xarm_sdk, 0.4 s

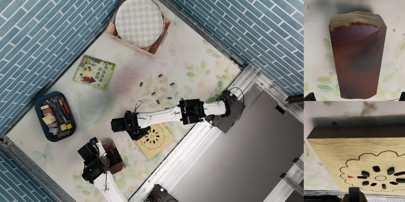R 248 54 73, -34 22 -92, -34 -94 -10, 12. L 307 237 138, 0 0 -100, -44 -90 0, 94. Camera 239 -26 1283, 6 -7 -100, -80 -60 0
right.set_servo_cartesian([248.0, 53.6, 73.0, -173.9, 23.0, -17.5])
right.set_gripper_position(105)
left.set_servo_cartesian([307.5, 236.9, 137.8, -179.9, 0.3, -25.9])
left.set_gripper_position(850)

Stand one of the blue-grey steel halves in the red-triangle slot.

right.set_servo_cartesian([236.8, 47.1, 66.7, -178.6, 25.0, -19.4])
right.set_gripper_position(79)
left.set_servo_cartesian([305.4, 236.4, 136.8, -180.5, 0.7, -26.2])
